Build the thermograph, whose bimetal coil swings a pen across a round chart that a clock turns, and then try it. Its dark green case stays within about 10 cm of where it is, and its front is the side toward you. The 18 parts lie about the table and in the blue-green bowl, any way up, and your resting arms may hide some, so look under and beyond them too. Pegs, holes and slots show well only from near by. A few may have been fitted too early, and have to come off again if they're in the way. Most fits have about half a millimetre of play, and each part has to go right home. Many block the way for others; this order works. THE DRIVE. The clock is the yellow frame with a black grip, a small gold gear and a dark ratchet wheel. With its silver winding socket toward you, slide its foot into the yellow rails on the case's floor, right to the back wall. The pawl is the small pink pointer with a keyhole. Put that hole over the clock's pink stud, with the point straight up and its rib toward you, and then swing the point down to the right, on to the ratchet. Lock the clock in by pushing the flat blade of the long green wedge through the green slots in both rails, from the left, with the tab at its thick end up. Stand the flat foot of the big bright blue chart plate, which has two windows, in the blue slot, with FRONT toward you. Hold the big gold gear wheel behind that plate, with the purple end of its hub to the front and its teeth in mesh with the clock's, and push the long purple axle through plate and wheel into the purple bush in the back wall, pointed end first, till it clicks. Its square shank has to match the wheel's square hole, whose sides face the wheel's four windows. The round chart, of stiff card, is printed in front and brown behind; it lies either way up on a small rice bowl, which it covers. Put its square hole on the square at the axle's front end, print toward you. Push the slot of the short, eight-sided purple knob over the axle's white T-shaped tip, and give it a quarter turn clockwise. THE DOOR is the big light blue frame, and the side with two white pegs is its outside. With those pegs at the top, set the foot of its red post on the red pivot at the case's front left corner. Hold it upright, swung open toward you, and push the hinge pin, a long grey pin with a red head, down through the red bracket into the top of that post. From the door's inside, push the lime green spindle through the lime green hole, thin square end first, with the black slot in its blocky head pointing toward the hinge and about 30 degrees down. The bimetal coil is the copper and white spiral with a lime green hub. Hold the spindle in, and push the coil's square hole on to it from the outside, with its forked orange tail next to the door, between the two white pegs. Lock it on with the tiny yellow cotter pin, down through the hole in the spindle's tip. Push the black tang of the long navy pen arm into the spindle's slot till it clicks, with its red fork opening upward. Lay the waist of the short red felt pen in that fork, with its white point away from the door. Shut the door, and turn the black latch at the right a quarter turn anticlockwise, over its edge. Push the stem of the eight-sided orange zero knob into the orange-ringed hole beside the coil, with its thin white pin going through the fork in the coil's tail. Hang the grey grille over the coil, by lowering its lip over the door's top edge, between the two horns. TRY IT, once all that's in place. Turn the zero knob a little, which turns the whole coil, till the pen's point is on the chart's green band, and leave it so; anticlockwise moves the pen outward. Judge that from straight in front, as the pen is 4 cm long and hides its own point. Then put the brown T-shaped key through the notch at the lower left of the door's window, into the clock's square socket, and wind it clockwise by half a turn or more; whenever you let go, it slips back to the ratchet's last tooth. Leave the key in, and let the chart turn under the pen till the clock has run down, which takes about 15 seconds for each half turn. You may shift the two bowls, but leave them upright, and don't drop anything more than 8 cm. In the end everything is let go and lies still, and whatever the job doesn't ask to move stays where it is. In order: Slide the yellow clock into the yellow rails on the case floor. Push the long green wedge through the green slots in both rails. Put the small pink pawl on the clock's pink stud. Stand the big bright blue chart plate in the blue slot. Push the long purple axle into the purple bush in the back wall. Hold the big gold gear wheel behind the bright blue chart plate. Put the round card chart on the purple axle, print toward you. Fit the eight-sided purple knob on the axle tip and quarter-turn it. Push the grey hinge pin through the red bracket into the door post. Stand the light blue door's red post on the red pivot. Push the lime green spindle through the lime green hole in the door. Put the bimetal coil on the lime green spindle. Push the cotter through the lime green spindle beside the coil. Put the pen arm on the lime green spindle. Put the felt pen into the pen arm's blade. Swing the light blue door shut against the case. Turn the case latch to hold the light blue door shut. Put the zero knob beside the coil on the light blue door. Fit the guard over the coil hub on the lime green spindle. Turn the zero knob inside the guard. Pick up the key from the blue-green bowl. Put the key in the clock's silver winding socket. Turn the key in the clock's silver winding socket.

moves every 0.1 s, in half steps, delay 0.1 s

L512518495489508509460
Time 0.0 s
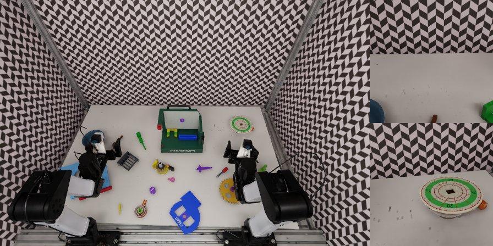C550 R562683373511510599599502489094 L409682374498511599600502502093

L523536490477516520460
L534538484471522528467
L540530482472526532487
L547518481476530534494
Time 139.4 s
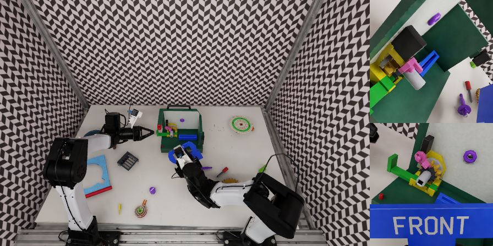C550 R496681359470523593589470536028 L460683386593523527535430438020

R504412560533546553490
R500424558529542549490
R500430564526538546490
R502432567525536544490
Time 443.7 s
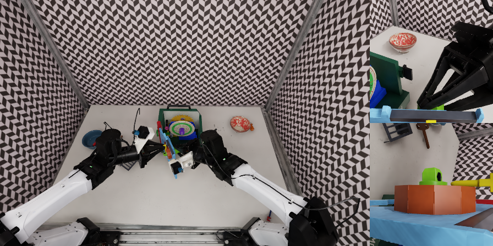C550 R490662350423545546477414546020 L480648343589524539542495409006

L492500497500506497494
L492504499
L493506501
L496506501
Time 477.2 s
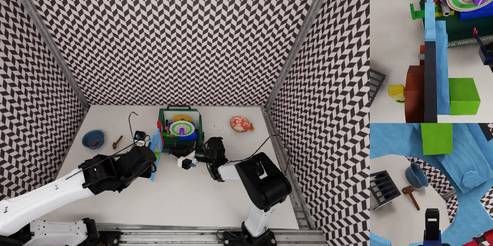C550 R483672354401504516506418557010 L463655335512570570599499485008

R493486501507500505490
R498490501
R500496503
hold
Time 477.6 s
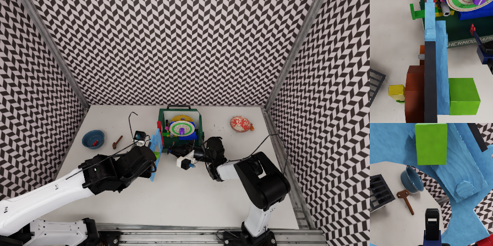C550 R482670354401501516507416553010 L463655335512570570599499485008

hold
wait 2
R490500501499498498490
R480500501502498499490
R483502504502500499490
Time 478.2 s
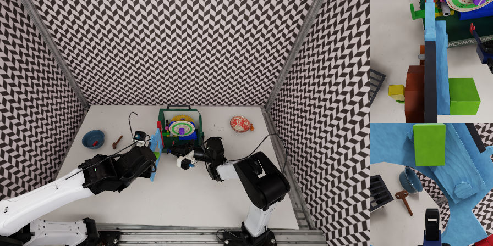C550 R482670354401500515508415553010 L463655335512570570599499485008

R491508508499504498490
R485508510497506497490
R474504509499506498490
R474502507
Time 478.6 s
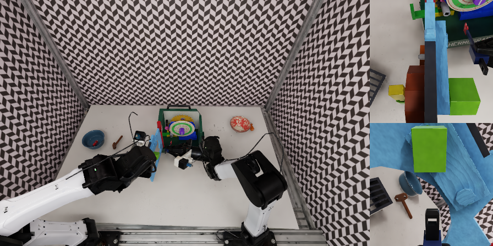C550 R479670354401500515508415553010 L463655335512570570599499485008

R478504506
R482504507499502498490
R481502506
R483504504
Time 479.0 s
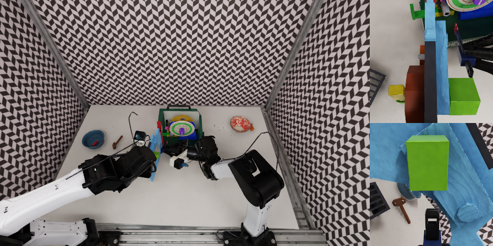C550 R475669354401500514508415552010 L463655335512570570599499485008

R490506504
R495508507497504497490
R495506504497504497490
R493502498
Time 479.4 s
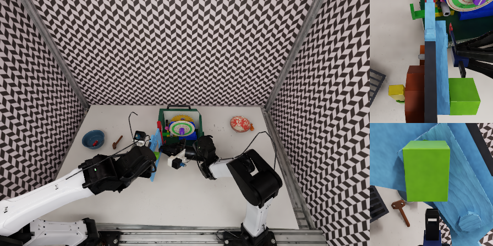C550 R473669354401500514508415552010 L463655335512570570599499485008

R492500494
R493498495
R499496498
R501496502
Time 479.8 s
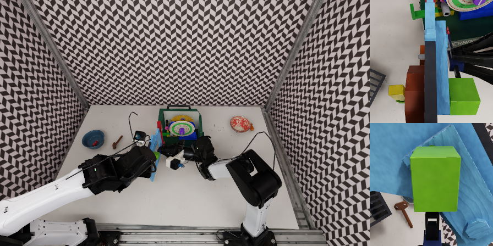C550 R472670353401500514507416553010 L463655335512570570599499485008

R504494502
R503494500
R503494500
R503494500
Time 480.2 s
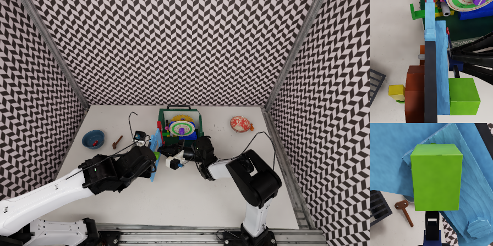C550 R472670353401501514507416554010 L463655335512570570599499485008

R502492499
R502494499
hold
hold
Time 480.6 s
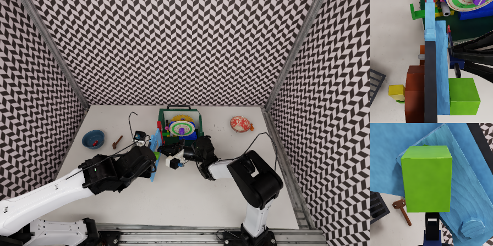C550 R472669354401501515508416553010 L463655335512570570599499485008

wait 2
R502502496
R499502493499498498490
R501502492
R499500490
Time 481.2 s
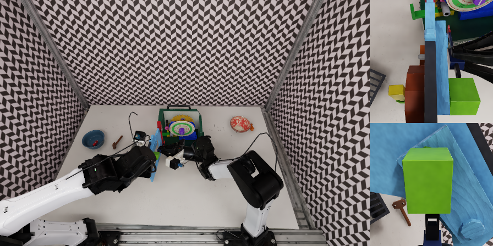C550 R472669353401501515507415553010 L463655335512570570599499485008

R502502493
R502504496
R502504496
R500504494
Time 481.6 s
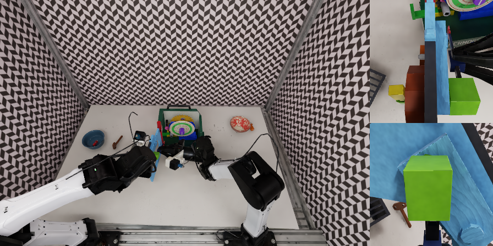C550 R472668353401501515507415553010 L463655335512570570599499485008

R502502493
R500500494
R499498493
R499496490
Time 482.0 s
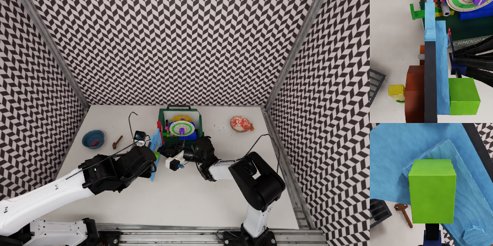C550 R472668352401501514507415553010 L463655335512570570599499485008

R498494486
R498492486
R499496490
hold
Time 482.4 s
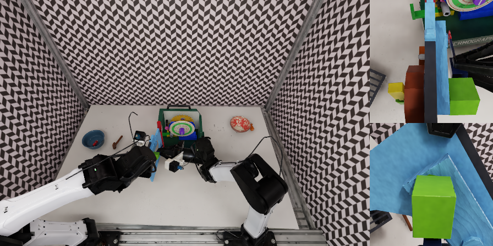C550 R471667350401501514507415553010 L463655335512570570599499485008

R501504502
R501504502
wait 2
R499498493496498501490
R497494484490498501490
R492482472494492505490
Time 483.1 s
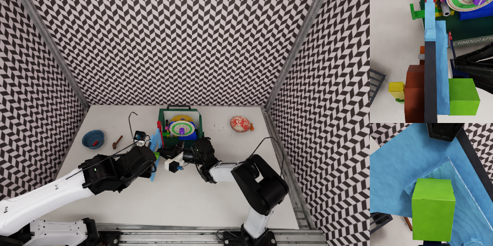C550 R471667349401501514507416553010 L463655335512570570599499485008

R489468462499486508490
R483458453506480510490
R484448445512474514490
R487452451512476514490
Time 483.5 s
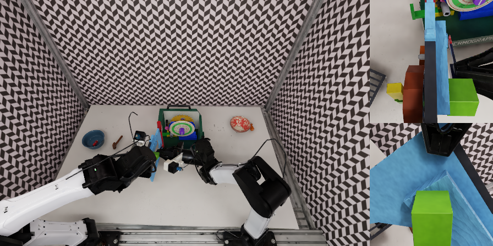C550 R471666348401501514507417555010 L463655335512570570599499485008

R487452451512476514490
R490464461509482511490
R492472470507486508490
R493478477505488506490
R494484481502490506490
R495488485501492504490
R496492490500494503490
R499496493498496501490
R500500497497498500490
R501504502496500501490
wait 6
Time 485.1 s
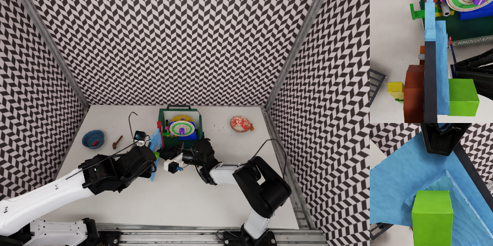C550 R471666347401501515507417556010 L463655335512570570599499485008

hold
R498502501500500500520 L500500500500500500524
R500502503500500500520 L500498500500500500524
R498502501500500500516 L500498500500502500519
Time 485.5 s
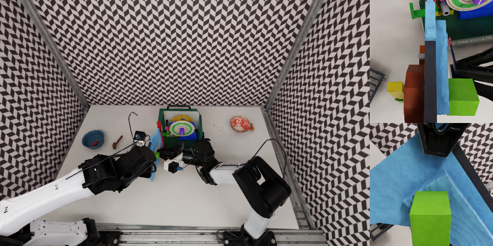C550 R471666347401501515508418556021 L463656335512570570599498485021

R498504501 L500496503
R498506501 L498496504
R501504502 L498496504
L498496504
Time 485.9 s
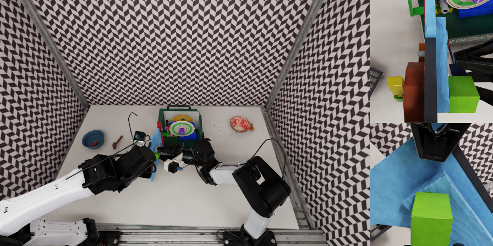C550 R471666347401500515508418556029 L463656335513571569599497485031

L500496503
L500496503
L500496503
L500496503
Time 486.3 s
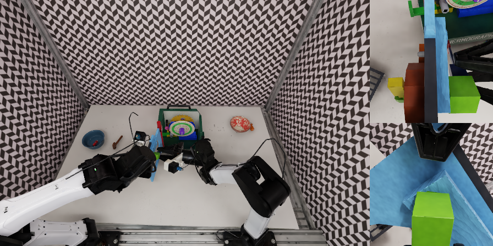C550 R471666347401501515508418556029 L463656335512571569599498484031

L500496503
hold
hold
hold
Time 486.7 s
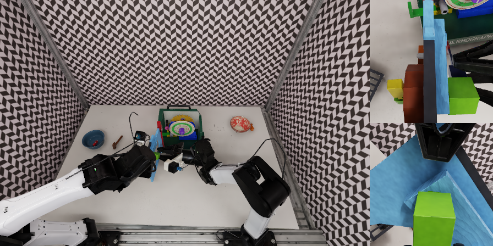C550 R471666347401501514507418557029 L463656335513571570599498484031

hold
hold
R515496493500498500500 L486492483500494506500
R529496488501496502500 L473488468497492508500
R547496483 L483468453497502508500
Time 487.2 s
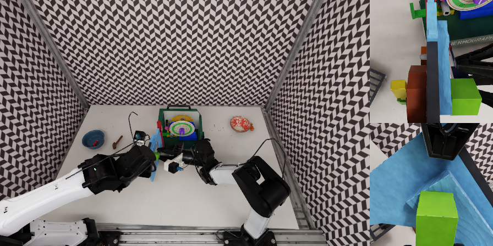C550 R472667347401502514507418557029 L463655335511570570599499485031

R558488484504496502500 L500456445497514503500
R561478485505496503500 L493462446496530501508
R561476485507496505500 L478476450494540500508
R556482488505500503500 L452500460491548502500
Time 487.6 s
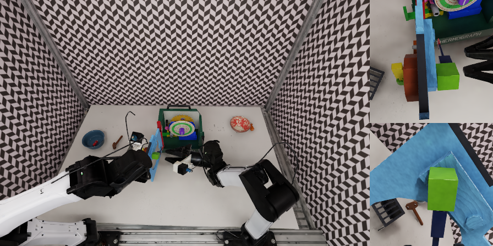C550 R481668346401503514506419558029 L463647328518569570597497477036

R550488491 L440520470490554504500
R532486494 L440540491488544508500
R516486494 L453542507487536506500
R505488493 L465542517487530506500
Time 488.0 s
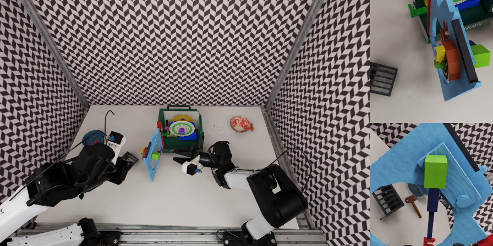C550 R488667346401502515507419558029 L447645327527569567594496466038

R503488492 L486536512487526503500
R503488495 L490540519485524505500
R503490497 L487544527483520504500
R502492499 L470548542481512506500
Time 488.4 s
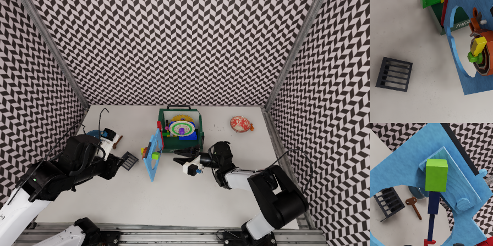C550 R488666345401502513506418558029 L438650331526574562593498463038

L484542530484512503500
L485542529484514500500
L478540532484512500500
L463548543480506501500
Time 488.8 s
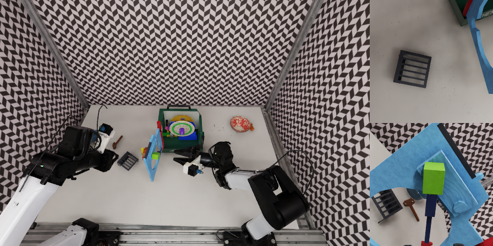C550 R488666345401501513507418557029 L430655338521579557594500466038

L479540534483508502500
L479534534484510500500
L475526538486510499500
L458532547484504500500
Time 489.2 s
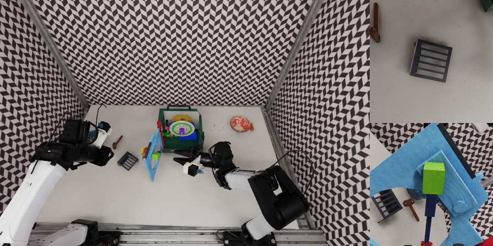C550 R488666345401501513507418557029 L422662344516586549595500469038

L478528532487508498500
L479532531485508497500
L473530536485508497500
L460536545480504499500
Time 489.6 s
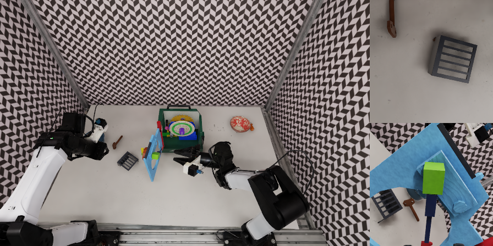C550 R488666345401501513507418557029 L414666350512590543595501470038

L456548544476504500500
L457548539473504499500
L458546537473504499500
L454548535472502501500
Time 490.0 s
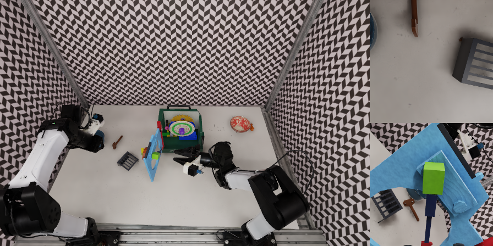C550 R488666345401501513507418557029 L404673359508594534596501472038

L452550531472502501500
L455550528472502501500
L458550531473502499500
L459548535475500498500
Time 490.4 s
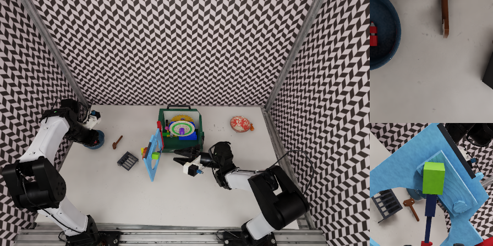C550 R488666345401501513507418557029 L394679367504597523596502473038

L459548541476500497500
L476540524480500496500
L474542519478500496500
L475542517476502497500
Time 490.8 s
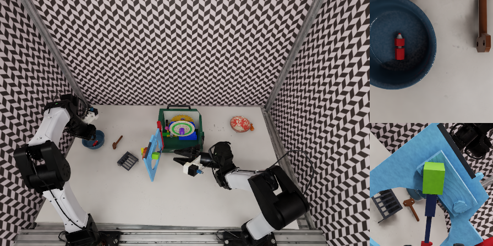C550 R488666345401501513507418557029 L386684375501599517597503475038

L469544522476500497500
L475550511475500495500
L484546500475500493500
L493538498478502493500
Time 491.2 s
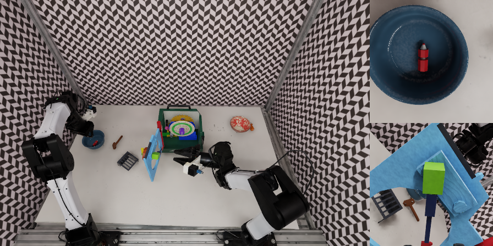C550 R488666345401501513507418557029 L379688382498599512597505475038

L497532497481502493500
L502532493482500492500
L503532492482500492500
L503532492482500492500
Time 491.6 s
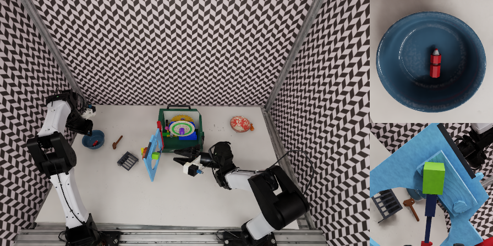C550 R488666345401501513507418557029 L376689385497600509597505475038

L503534492482500492500
L503534492484500490500
L505534488484500490500
L510530484487500491500
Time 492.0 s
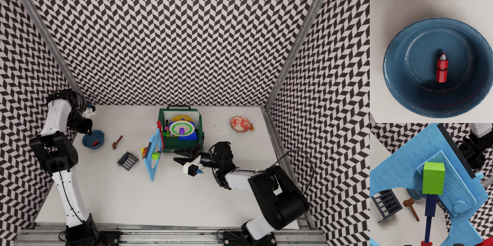C550 R488666345401501513507418557029 L374690387496600507597505475038

L514528483487500491500
L517526483487500491500
L517526483487500491500
L517526483487500491500
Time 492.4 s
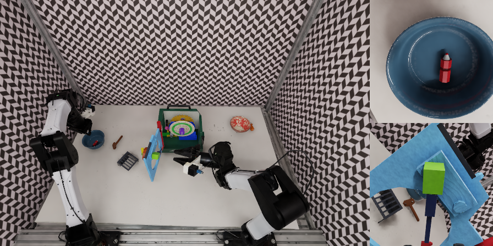C550 R488666345401501513507418557029 L373691387496600506597505476038

L515524487489500491500
L512516492493500492500
L510508496498500494500
L507502499
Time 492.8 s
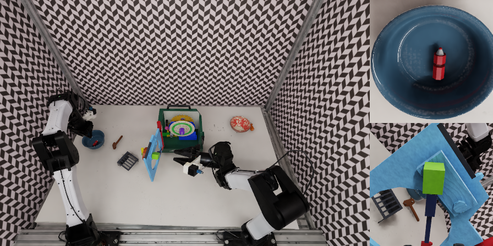C550 R488666345401501513507418557029 L374694385499600501597502475038

L506500500
hold
hold
hold
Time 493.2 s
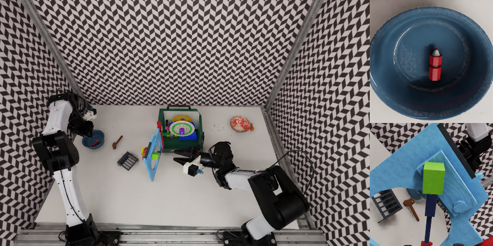C550 R488666345401501513507418557029 L375694385500600501597500475038

hold
R500500500484502503507 L498522510501502502490
R502500499469502503507 L497542518504504505490
R500500497457500505500 L500564518503506503494
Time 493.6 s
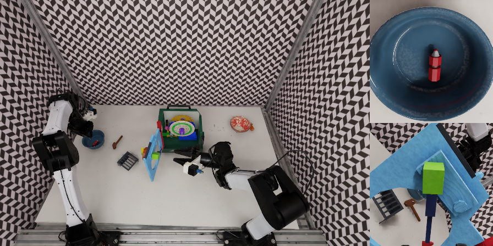C550 R488666344401501513507420559034 L375695385500600501597500475032

R502498499456500507500 L500570516500506503500
R500500500464500505500 L499548517503506503500
R500502500463500506500 L499544517503504503500
R500502497460500506500 L499540514503504503500
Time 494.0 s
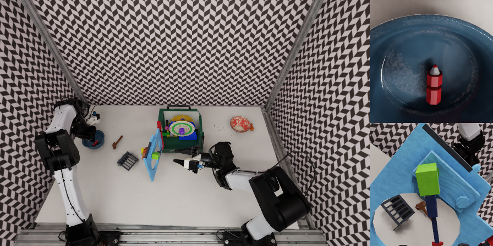C550 R488665344401501513509433574035 L375704385501600499597499474029

R500500497467500505500 L498534510
R500500497468500506500 L500536506
R499500498468500506500 L500532503500504503500
R499500498470500505500 L500530503
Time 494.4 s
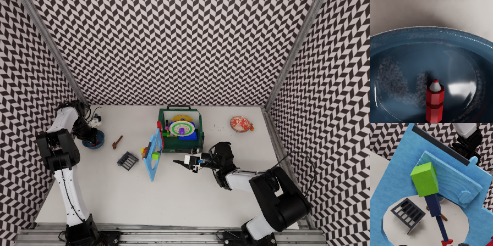C550 R488666344401501513511447584035 L376709385501600499597499474029

R499498498480500504500 L498518507
R499498498473500505500 L498518504500502503500
R500498497466500506500 L498518501
R499496496457500508500 L500516500
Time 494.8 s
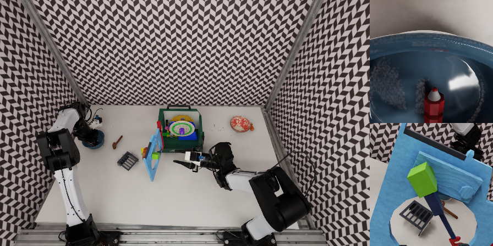C550 R488666344401501514512460591035 L376711385501600499596499473029

R499496496453500509500 L500514500
R499496496453500509500 L498508504
R499496496453500509500 L498508504
R499494496453500509500 L498508504
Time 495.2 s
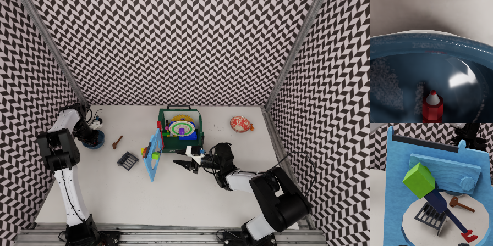C550 R489666343401502514513483598035 L376712385501600498596498473029

R499492496451500511500 L498508501
R499490496451500511500 L497506500
R499492496451500511500 L499504498
R499492496454500511500
